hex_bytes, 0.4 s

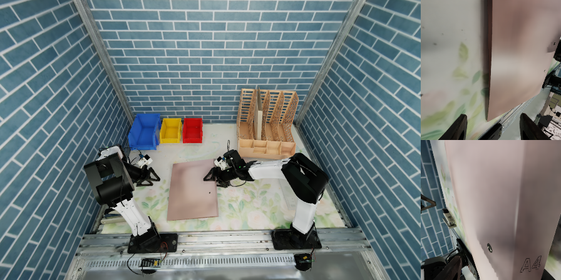R 5 792 424, -79 61 0, 61 79 2, 62. L -263 757 405, 68 73 -1, 73 -68 4, 53. Camera 848, 1 75 67, 100 -1 0

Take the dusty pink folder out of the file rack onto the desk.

7E79296B27E77F67F34B37C081C94E6D48137EF695
